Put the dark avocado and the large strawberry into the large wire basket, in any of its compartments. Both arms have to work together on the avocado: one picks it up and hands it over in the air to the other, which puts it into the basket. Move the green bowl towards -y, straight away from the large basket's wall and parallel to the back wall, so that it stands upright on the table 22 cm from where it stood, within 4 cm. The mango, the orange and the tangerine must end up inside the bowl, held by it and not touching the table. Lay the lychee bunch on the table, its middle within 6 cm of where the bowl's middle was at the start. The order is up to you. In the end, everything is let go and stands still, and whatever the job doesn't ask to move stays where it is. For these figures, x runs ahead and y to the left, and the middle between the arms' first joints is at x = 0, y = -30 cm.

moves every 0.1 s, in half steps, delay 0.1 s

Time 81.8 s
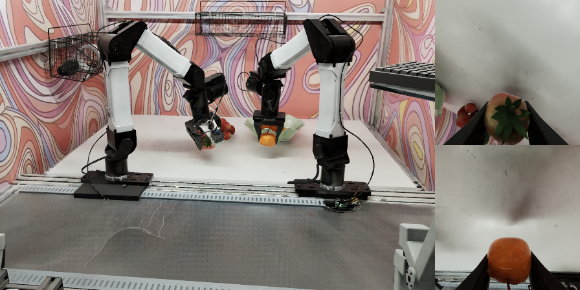C520 R540609579495600505599506486050 L489614581518595526418529451053

R506454556507480499490 L452488501496474486490
R505446569512478502490 L445484504498470483490
R504444580515474502490 L447476514501466478490
R504446580516472500490 L446474516502462476490
R502460563512476500490 L460478514501470478490
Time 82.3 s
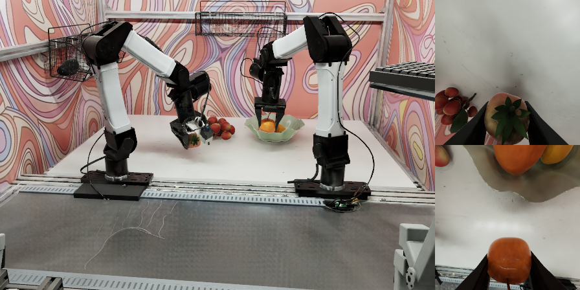C520 R540600592492599511600508499050 L476613582519594528431533436053

R505464562513474498490 L459476516504466477490
R505466565511474497490 L455472519504462477490
R504464580514472496490 L443466525505456475490
R504466587515470497490 L442458530506454473490
R505472585515468494490 L444454531506454473490
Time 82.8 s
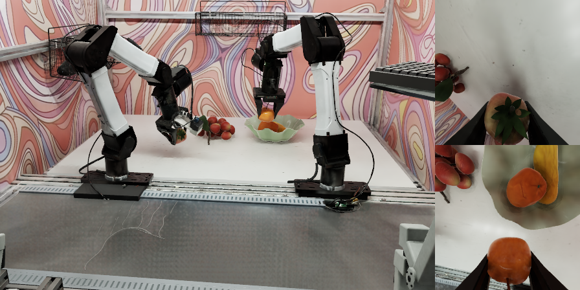C520 R541596605491598517599507515050 L464608587520591537456542421053

R507478586515466494490 L445452529505454475490
R506486584513466493490 L450446532504456477490
R507492579513468493490 L455436537505458478490
R505492562510474494490 L472436535506470481490
R504496555510476494490 L481420542512474479490
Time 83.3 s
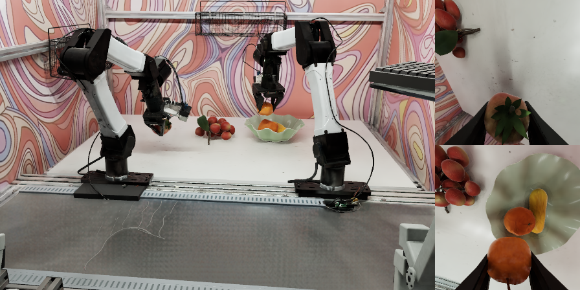C520 R542596619491597520594502533050 L452602593516588545486547413053

R505498553510478494490 L484414546513476480490
R504500559510478494490 L481406551515474481490
R503498548507486495490 L489424540511482483490
R503498548507486495490 L493428537509486487490
R506500547507484495490 L492426539507486488490
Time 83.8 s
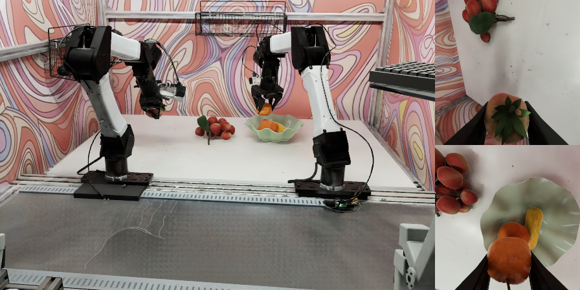C520 R542598627491597521589499545050 L448590601515584552502552415053

R508502555508482493490 L488410551509484487490
R509502546507486495490 L493420542511488488490
R507504545507486495490 L492422539509488487490
R506502547507484495490 L490424538509488487490
R506502556507482495490 L486410550510486485490
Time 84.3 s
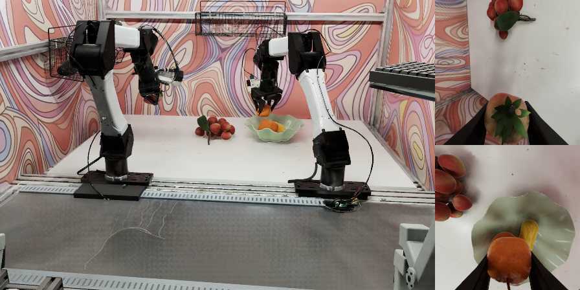C520 R542601635491597522584495554050 L445579609513582556513554417053

R507502545507486495490 L492422539511490488490
R506508538506486494490 L488420534511488488490
R507510533505486496490 L483418532509486487490
R505512544507486495490 L474406538513482484490
R507510536506490497490 L483420532512488486490
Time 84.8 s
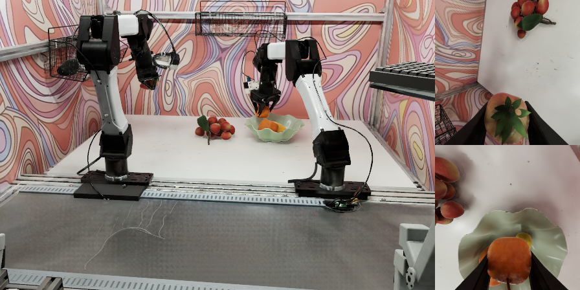C520 R542605642492597523578492562050 L441566617511578561524557422053

R507518524505494498490 L478424520510486485490
R506524515505498498490 L471422516509484487490
R503532515507498499490 L460406519510478485490
R503524515507500499490 L470420513512484486490
R501508523511500501490 L465428501510482485490
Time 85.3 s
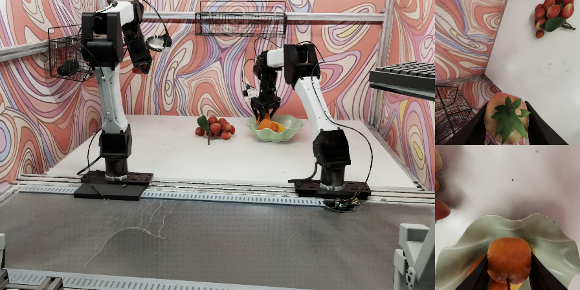C520 R544614641493598520576493565050 L433553622507575566537559429053

R499500527514502503490 L456434492508480486490
R501506523512502502490 L443420491509474484490
R502502517509502500490 L460432494511480488490
R502486522511502501490 L460442482509480487490
R501480523511502501490 L455448473508478486490
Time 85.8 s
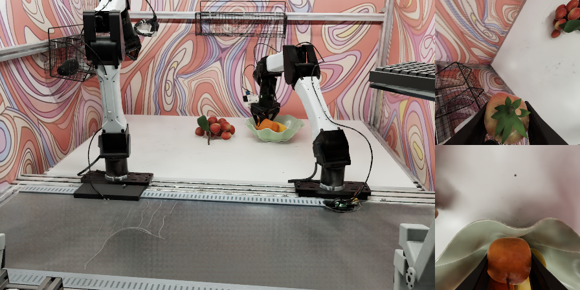C520 R543617642493598521576492565050 L424545621501574568551558436053

R502480522511502501490 L449440472509476487490
R502482522511502501516 L445436467512472486490
R502482522511502501516 L443444462510472485490
R501482519508502502514 L457454467509478487490
R501484514508502502500 L458452461510476490490
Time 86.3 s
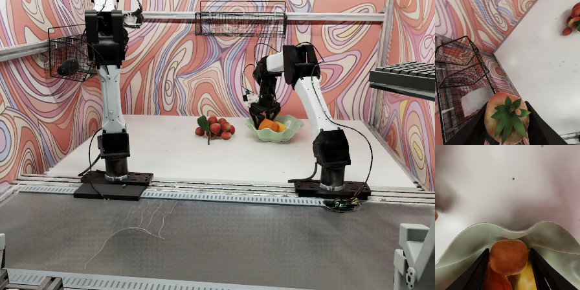C520 R543617643492597523576491564064 L410539615492573567567554450053

R501484510506502501500 L457452458513474489490
R502490505 L462454461514478492490
R500492500 L455452457514474492490
R500492500 L454448454516472493490
R500492500 L461450463515476494490
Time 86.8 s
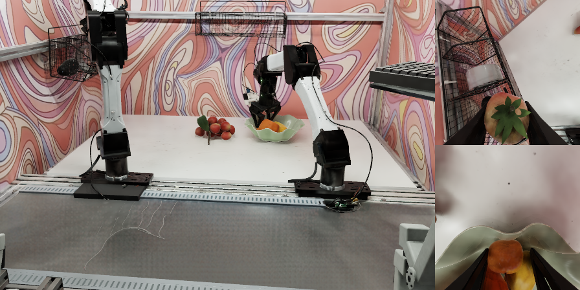C520 R543616645492597525576490564064 L399536608483574565579550463053

R500492500 L457472479513476493490
R500492500 L452492492511476492490
R500492500 L455516516508480490490
R500492500 L465532538506488494490
R501494498 L478528547506496497490
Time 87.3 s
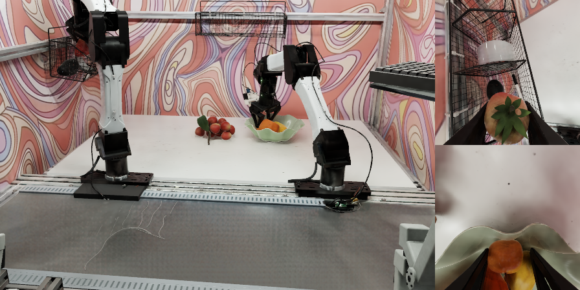C520 R543616645492596525576490564064 L390540605478577560586544476053

R498494499 L481518547509498500490
R499498497 L483506543510500503490
L486506538510500503490
R499504497 L488506534508500502490
R499506497 L491502529507500504490
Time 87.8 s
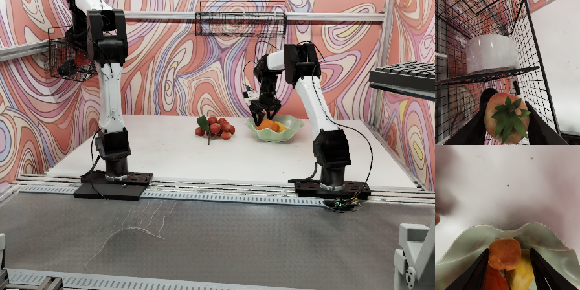C520 R543615645492596526576489564064 L387547611479578558588541476053

R499504497 L493492526509500505490
R499504497 L492492523509500505490
R499504497 L492494523509500505490
R499504497 L492496523509500505490
R501504498 L492496523511500506490
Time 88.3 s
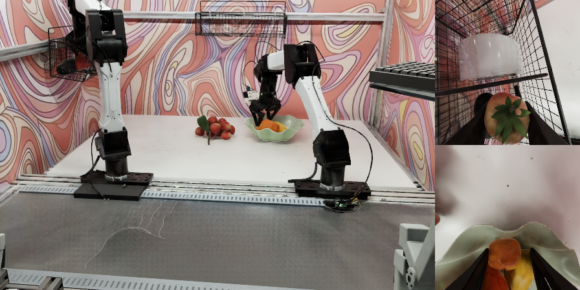C520 R543615645492596526576489564064 L387550614479579558588540476053

R499506497 L493492521511502506490
R501504498 L495486518511502506490
R501504498 L496478516511502506514
R499504497 L497480514511502506513
R501504498 L497480514509502505511
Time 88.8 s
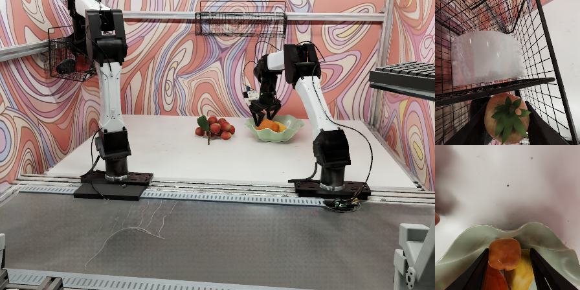C520 R543615645492596526576489564064 L386551614479579558588541477064

R501504498 L498480512509502505500
L497482510509502505500
L498484508507500504500
L500486504505500503500
L501490503
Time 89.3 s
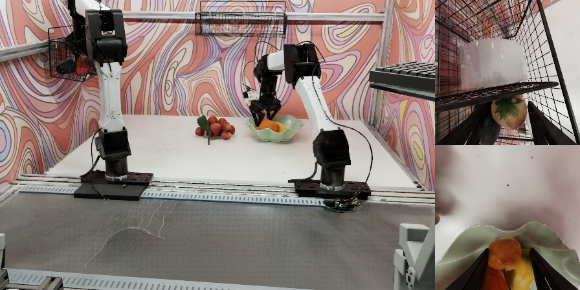C520 R543615645492596526576489564064 L386550616478576561588543478064

L500492500
L501492498
L501492498
L501494498
L501494498
L501494498
L501494498
L499494497
L499496497
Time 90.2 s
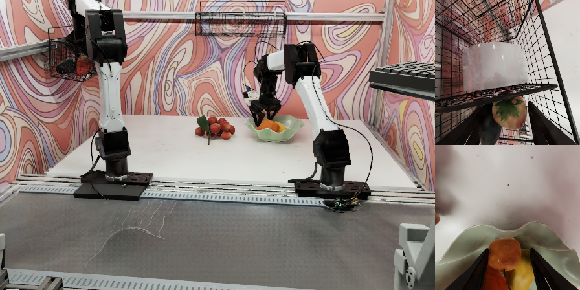C520 R543615645492596526576489564064 L386549616478576561587543478064

L499498497
hold
hold
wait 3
R502468492 L508474477502500501500
R504434484 L515448456504502502500
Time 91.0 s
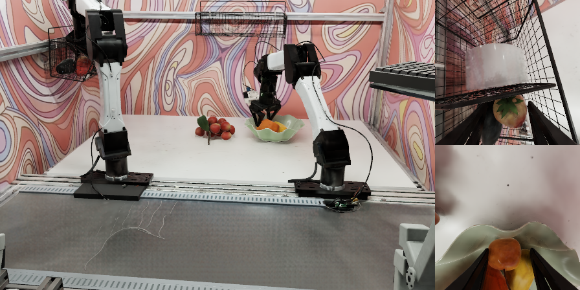C520 R544615645492596525576490564064 L386549616478575562587544478064

R504388480504500502500 L525414429507502504500
R504344484511500504500 L531398410508502507500
R502340488516500504500 L534412409508504507500
R501358489516500504500 L536434419506506506500
R502414488510500503500 L525478450497506501500
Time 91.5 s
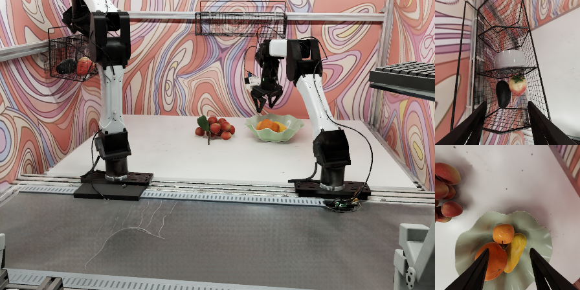C520 R544595643491595529577488563064 L390526602470565570583553486064

R501458489 L514506478493506496500
R500482491 L505524498489506494500
R500484496 L503526504489506494500
R498482499 L500524504491506495500
R498482499 L499522506491506495500
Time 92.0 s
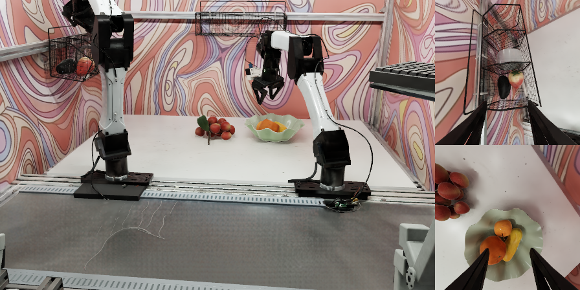C520 R545592641491595529577488563064 L392524598470565570583554486064

R500482500 L499520506494504494500
R498482499 L499516506496504495500
R499486502 L501508503
R499490502 L502504501
L502506501
